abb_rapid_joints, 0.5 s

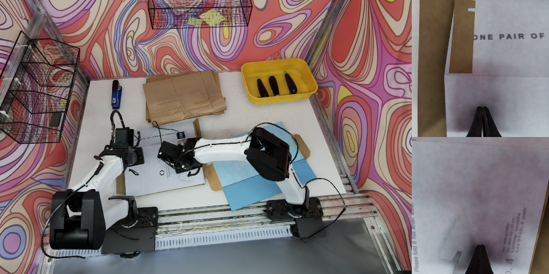R joints 70 121 87 -44 18 55, 200 93 38, 35 8 -93, 21 -98 0, 0. L joints -4 63 25 -26 -7 -11, 235 309 44, 43 9 -90, 15 -99 -3, 0. Camera -189 39 918, 50 -3 -87, -6 -100 0
T_ROB_R: MoveAbsJ [69.9,121.2,87.1,-43.7,17.7,55.4], vmax, fine, tool0;
T_ROB_R: g_MoveTo 0.0;
T_ROB_L: MoveAbsJ [-4.3,62.6,24.9,-26.2,-7.0,-10.5], vmax, fine, tool0;
T_ROB_L: g_MoveTo 0.0;

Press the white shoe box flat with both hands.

T_ROB_R: MoveAbsJ [69.8,124.6,85.5,-42.3,13.2,60.3], vmax, fine, tool0;
T_ROB_L: MoveAbsJ [-5.2,63.6,21.8,-31.8,-3.4,-8.0], vmax, fine, tool0;
